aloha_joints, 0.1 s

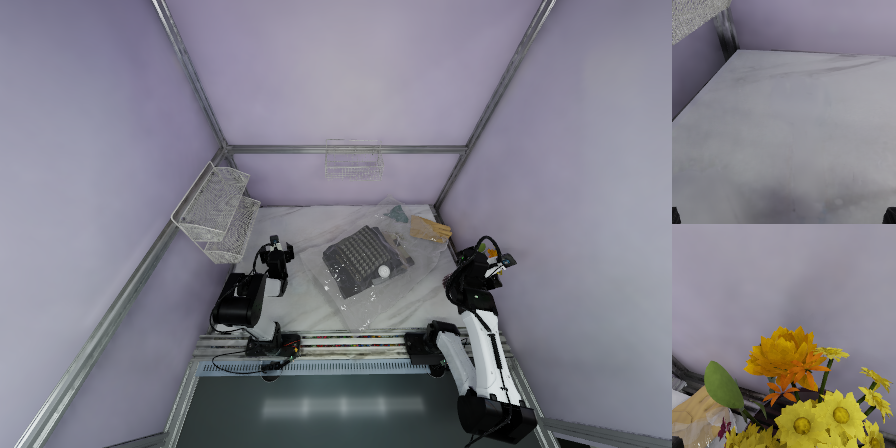R joints -12 37 39 -25 43 36, 208 -459 269, 52 -80 -30, -85 -43 -30, 93. L joints -3 91 21 52 -21 0, 386 340 109, 91 30 -29, 29 -95 -9, 94. Camera -122 71 901, 63 -1 -78, -1 -100 0
[-0.051, 1.583, 0.364, 0.911, -0.370, -0.007, 1.00, -0.205, 0.652, 0.672, -0.435, 0.757, 0.628, 0.99]

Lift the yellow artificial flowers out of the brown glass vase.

[-0.051, 1.583, 0.364, 0.911, -0.370, -0.007, 1.00, -0.201, 0.653, 0.664, -0.423, 0.744, 0.621, 0.99]
